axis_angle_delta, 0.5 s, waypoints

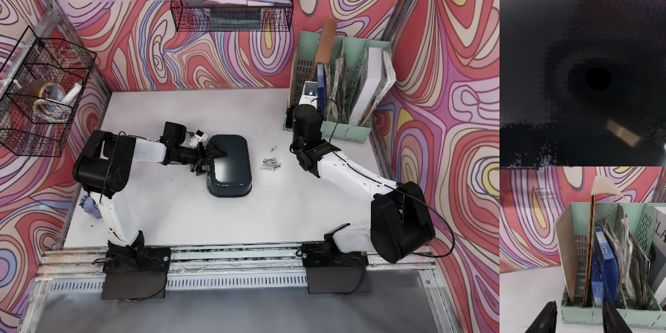R 398 -223 268, 97 -19 -18, -19 -98 0, 40. L 329 62 57, 6 -88 -46, 7 -46 89, 91. Camera -187 -44 882, 51 -1 -86, -3 -100 -1

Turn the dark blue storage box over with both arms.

right position: 0.0 -0.5 0.7; rotation: -0.31 -0.67 -0.68 2.6; gripper: 4.0
left gripper: 9.2
